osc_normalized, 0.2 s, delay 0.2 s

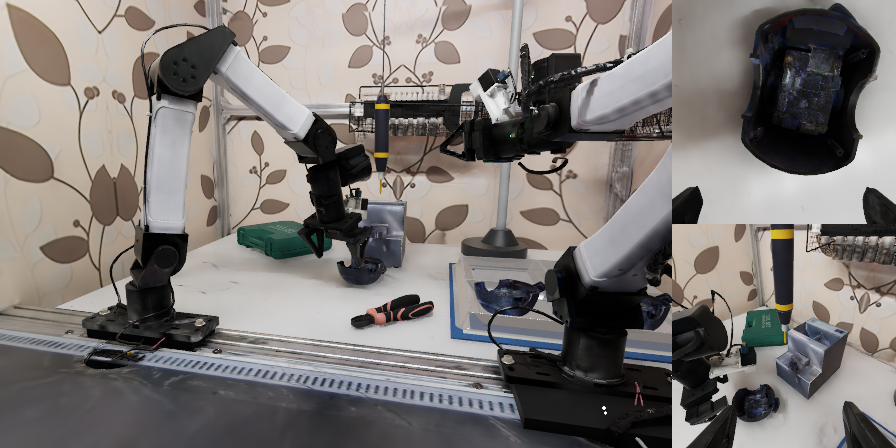R 273 -153 288, 68 72 -14, 72 -69 -2, 67. L 286 73 69, 30 -10 -95, -38 -93 -2, 96. Camera -508 -114 287, 96 23 -18, 24 -97 0

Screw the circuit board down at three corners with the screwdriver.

[0.000, 0.000, 0.000, 0.000, 0.000, 0.000, -0.37, 0.002, -0.003, 0.002, 0.000, 0.002, 0.004, -1.00]
